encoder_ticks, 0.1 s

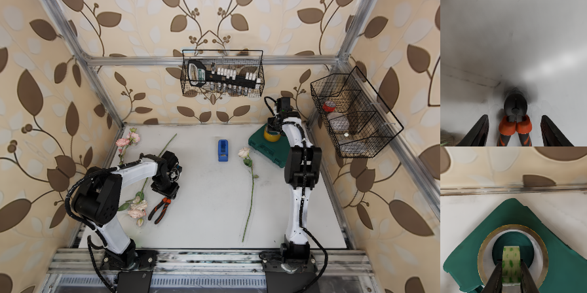R joints -2 135 123 -42 0 0, 597 -323 132, 58 -2 -81, -3 -100 0, 16. L joints -22 102 61 -52 0 3, 268 195 33, -3 1 -100, -43 -90 0, 54. Camera -139 -61 899, 62 2 -78, 1 -100 -2
2026,3585,3450,1565,2051,2049,16,1796,3203,2737,1461,2044,2084,54

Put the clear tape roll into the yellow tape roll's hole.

2024,3585,3393,1657,2050,2049,0,1793,3239,2730,1510,2042,2087,55
